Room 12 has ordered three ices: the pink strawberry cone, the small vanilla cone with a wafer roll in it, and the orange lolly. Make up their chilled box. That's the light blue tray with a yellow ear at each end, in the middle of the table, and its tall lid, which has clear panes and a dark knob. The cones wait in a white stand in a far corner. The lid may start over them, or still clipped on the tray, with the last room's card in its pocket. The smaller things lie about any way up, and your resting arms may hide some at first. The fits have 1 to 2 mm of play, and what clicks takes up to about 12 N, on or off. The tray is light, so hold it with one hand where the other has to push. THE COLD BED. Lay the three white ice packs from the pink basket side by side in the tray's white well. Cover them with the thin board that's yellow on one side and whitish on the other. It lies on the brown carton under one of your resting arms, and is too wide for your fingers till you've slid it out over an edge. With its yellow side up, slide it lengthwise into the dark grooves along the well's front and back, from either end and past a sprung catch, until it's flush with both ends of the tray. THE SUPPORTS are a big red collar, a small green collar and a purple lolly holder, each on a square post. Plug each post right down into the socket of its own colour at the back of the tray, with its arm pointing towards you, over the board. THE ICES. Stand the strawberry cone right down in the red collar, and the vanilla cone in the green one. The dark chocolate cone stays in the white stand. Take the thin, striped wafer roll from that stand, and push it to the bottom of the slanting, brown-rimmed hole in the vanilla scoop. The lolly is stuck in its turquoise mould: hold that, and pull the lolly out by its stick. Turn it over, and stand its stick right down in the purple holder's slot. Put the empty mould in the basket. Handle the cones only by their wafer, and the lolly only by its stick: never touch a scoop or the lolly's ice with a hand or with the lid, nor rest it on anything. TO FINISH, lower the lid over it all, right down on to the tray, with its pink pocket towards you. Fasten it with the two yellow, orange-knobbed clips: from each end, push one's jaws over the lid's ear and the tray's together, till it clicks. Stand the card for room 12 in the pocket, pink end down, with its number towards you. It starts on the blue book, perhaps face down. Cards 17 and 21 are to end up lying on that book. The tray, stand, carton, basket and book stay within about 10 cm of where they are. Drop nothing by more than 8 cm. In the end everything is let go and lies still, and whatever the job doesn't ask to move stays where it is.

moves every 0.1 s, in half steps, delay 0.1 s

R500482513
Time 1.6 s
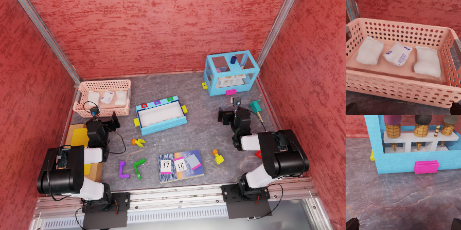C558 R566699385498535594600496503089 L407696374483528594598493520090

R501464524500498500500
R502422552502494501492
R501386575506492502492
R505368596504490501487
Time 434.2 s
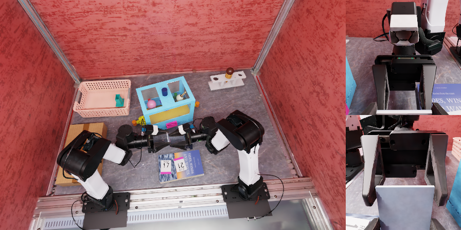C558 R488698338401507485485501599047 L490690339599508514515498401049

L500502500500500500493
L500502500500500500493
L500502500500500500495
L500502497500500500495
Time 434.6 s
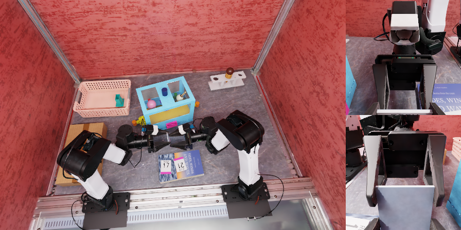C558 R488698338401507485485501599047 L490691339599508515515498401047

L498502499500500500506
hold
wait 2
R500500500500500500523
R500500500500500500523
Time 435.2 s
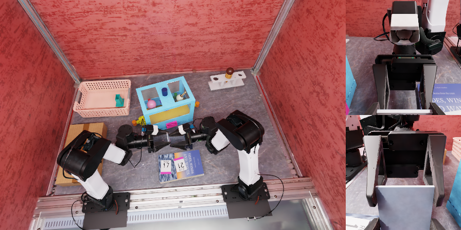C558 R488698338401507485485501599051 L490691339599508515515498401047

R500500500500500500514
hold
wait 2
R517500501
R535498505
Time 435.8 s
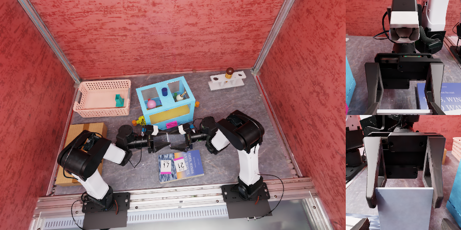C558 R488698338401507485486501599069 L489691339599508515515497401047

R562498509
R580502505500498497500
R597506523498504496500 L502498504498490499500
R606510541498508493500 L502496507497480500500
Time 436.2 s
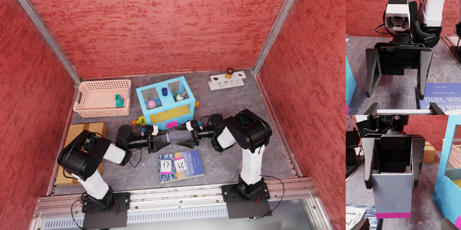C558 R500696344401507492492498600069 L489691339599508515516498401047

R604516552497512495500 L504494514496458502500
R597520555495512493500 L504486524494438501500
R576520546494510495500 L501480537494420501500
R564518536493506497500 L494482552493404499500
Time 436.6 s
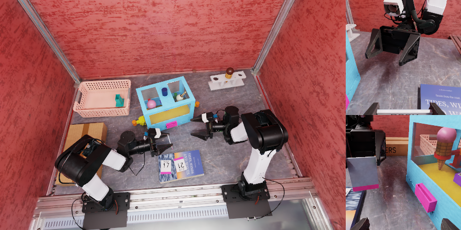C558 R516696356401509504504496600069 L492691337595510530531497405047

R543516517491502498500 L486488563489394501500
R531514507491500498500 L476496568486388502500
R513512493492496501500 L466500575485382503500
R504508488493494502500 L463494578488380503500
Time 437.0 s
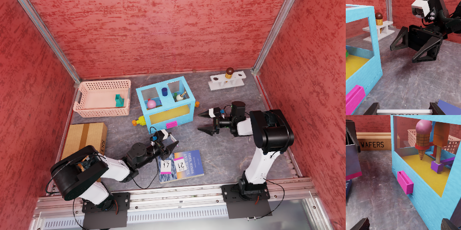C558 R524698363401512510510496599069 L496690340571515569570495429047

R498504486495494503500 L463490575488380503500
R497502488495494503500 L458502569488380506500
R499502489495494503500 L456510562485382509500
R499502489495494503500 L456512555486386512500
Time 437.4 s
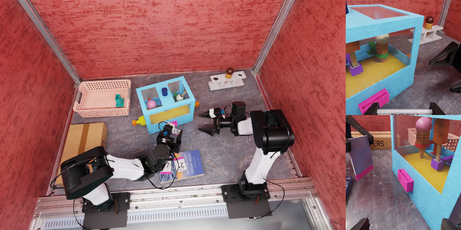C558 R524698362401512509509497600069 L498687351528518594596492473047

R497502490496494502500 L456508552487396513500
R499500494 L455506546489406517500
L449520541492430519500
R500502497 L443530539493452522500
